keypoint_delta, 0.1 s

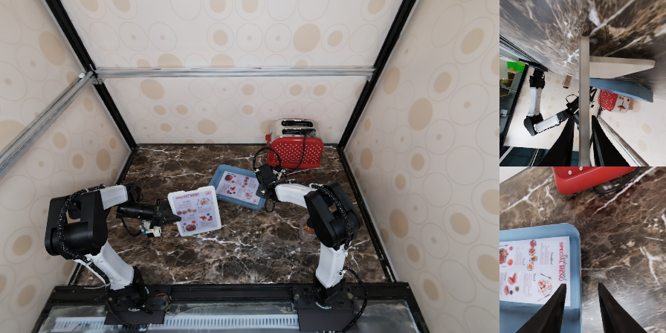R 90 804 544, 4 83 56, 93 17 -32, 44. L -266 753 398, 89 46 8, -23 29 93, 23. Camera 861, 1 76 65, 100 -1 0

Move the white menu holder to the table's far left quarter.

R500519516497499500490499506 L500500501506491481495505523
